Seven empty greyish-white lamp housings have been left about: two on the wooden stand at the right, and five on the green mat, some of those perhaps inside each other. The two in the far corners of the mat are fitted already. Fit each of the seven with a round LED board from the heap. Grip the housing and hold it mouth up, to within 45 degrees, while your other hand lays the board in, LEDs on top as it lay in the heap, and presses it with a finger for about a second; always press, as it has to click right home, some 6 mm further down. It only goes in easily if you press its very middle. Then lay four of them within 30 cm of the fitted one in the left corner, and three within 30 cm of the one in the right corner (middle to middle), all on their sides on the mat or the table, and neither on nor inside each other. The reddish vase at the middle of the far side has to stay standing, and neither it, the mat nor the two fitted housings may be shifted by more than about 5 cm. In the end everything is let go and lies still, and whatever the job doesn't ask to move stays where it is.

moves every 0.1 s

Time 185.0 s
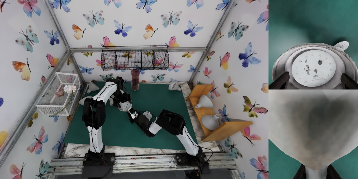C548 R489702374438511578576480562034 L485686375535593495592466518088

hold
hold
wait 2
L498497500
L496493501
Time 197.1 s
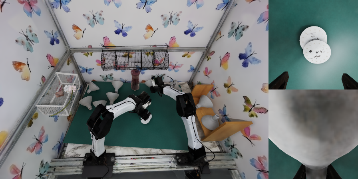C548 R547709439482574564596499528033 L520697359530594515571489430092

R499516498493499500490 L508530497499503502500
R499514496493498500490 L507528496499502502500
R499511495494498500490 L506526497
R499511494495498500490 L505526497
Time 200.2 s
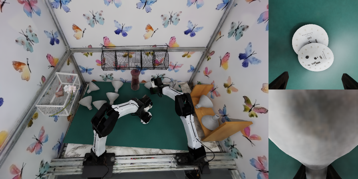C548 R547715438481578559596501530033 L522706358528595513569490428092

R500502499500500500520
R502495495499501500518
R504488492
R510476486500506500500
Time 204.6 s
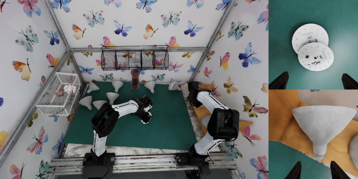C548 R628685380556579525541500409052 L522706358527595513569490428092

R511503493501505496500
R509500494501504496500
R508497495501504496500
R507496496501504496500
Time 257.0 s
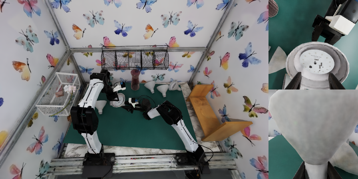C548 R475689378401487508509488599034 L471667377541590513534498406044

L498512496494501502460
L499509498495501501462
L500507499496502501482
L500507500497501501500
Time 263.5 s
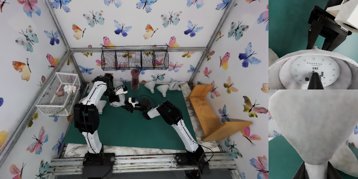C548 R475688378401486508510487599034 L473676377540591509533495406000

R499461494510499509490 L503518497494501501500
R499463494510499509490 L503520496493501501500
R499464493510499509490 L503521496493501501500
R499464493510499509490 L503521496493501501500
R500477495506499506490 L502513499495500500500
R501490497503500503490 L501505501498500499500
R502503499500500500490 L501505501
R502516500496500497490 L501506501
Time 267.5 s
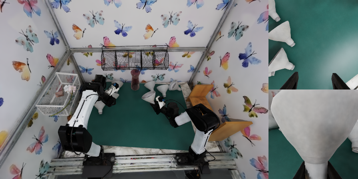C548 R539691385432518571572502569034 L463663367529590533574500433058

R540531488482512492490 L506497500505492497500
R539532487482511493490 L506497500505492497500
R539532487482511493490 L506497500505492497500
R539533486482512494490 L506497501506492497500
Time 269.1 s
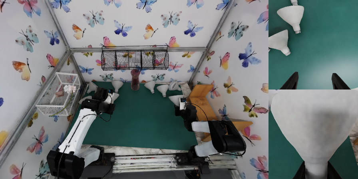C548 R592698383493543590600499509034 L460667356516585550595501468059

R515536486484509501490 L506498501506495497500
R508540486485506502490 L505497503505497497500
R501544486485503502490 L506496505505499497500
R499546486485501502490 L507496505504500498500
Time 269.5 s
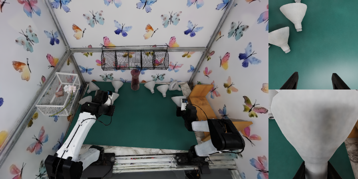C548 R597702382501547588600497500034 L460668354514584552596501473059

R497541487486501503490 L508496505504500498500
R496535488488500503490 L508495506504501498500
R494532488489499503490 L508495507504502498500
R493532488489498503490 L507495507503502499500
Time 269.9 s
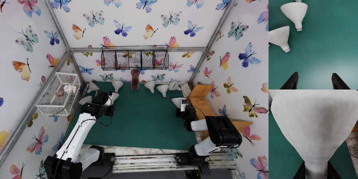C548 R598706381503550587600497498034 L460668354514584553597500474059

R493533487489498503490 L507495507503502499500
R493534486489498503490 L507496506503502499500
R493531486489498503490 L505496505
R492528487489498503490 L503498504
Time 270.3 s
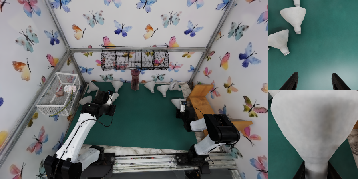C548 R598709381503551586600497498034 L461667355515582555596501473059

R492525488490498503490 L501499502
R492525488490498503490
R492525488490497504490
R492525488490497504490
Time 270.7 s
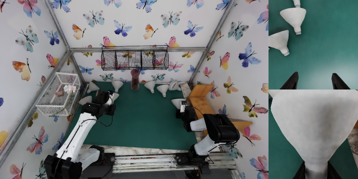C548 R598710380504552585600497497034 L461667356515582555596501473059

R492523488490497503490
R493518490492498502490
R495512493495498502490
R497507496497499501490
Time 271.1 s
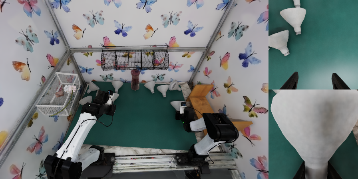C548 R597714378502557582600499498034 L461667356515582555596501473059

R497503498
R497503498
R498503498
R498503498
R498503498
R498503498
R499503498
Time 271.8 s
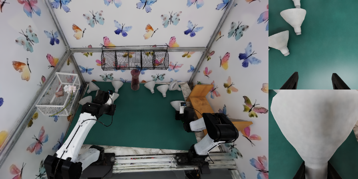C548 R597714378502557582600499498034 L462667356515582555596501473059

R499503498
R500503498
R500503498
R500503498
R500503498
R500503499
R500503499
R500502499
R500502499499499500519
R500502499499499500519
R499492491499499500522
R502473487503501499506
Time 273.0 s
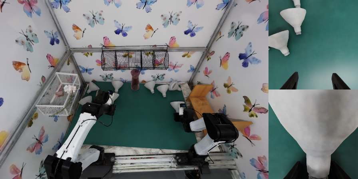C548 R596717374499563578600501500055 L461667356515582555596501473059

R503454480506502499511
R503444475507502499508
R503453474505502499508
R504467473500502499505
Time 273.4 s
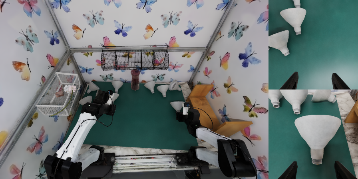C548 R595699368499556583600501501067 L461667356515582555596501473059

R504486478497502499500
R504492484497502499500
R505491494
R505487502503503499500
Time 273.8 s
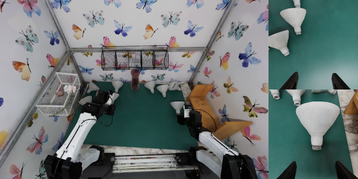C548 R595701361499563578600501501068 L461667356515582555596501473059

R505484507506503499500
R505481510508503499500
R505479512509503499500
R504478512509503499500
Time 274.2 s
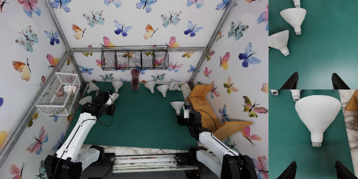C548 R596702360499564577600500501068 L461667356515582555596501473059

R504478512509502499500
R503480511509502499500
R503485509507502499500
R502492505504502500500
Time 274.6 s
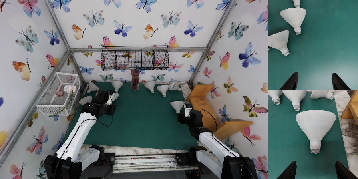C548 R596697362500558581600499500068 L461667356515582555596501473059

R501497502
hold
hold
hold
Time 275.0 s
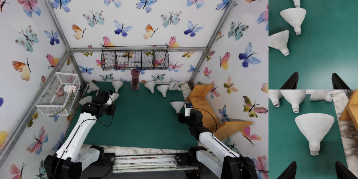C548 R597696363501557582600500499068 L461667356515582555596501473059

hold
hold
hold
hold
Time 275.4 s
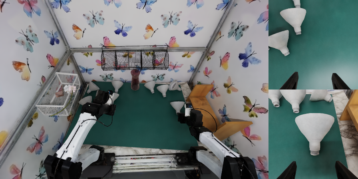C548 R597696363501557582600500499068 L461667356515582555596501473059

hold
hold
hold
hold
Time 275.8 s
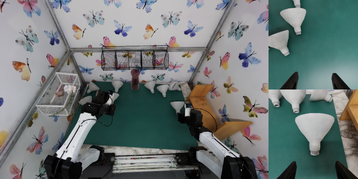C548 R596696363501557582600500499068 L461667356515582555596501473059

hold
hold
hold
hold
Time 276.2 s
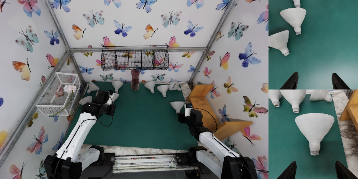C548 R596696363501557582600500499068 L461667356515582555596501473059

done
